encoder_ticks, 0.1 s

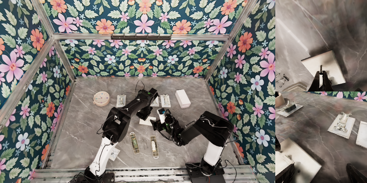R joints 38 106 24 53 13 8, 332 -91 37, 81 35 -48, 39 -92 -1, 91. L joints -43 133 114 -70 2 -92, 334 2 56, -1 0 -100, 77 -64 -1, 5. Camera -108 106 923, 61 -8 -79, -11 -99 2
2480,3255,2319,2652,2195,2141,91,1560,3566,3342,1248,2074,1003,5

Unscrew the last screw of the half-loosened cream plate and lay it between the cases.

2477,3257,2312,2675,2190,2133,92,1561,3557,3357,1229,2069,994,0
